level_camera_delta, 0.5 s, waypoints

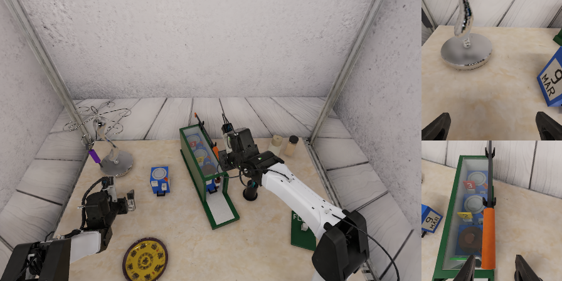R 69 622 529, -27 65 71, 93 -1 36, 44. L -339 778 458, -6 44 90, 100 -2 8, 94. Camera 863, 1 72 69, 100 -2 0

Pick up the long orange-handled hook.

R490493502502497502501 L500500500
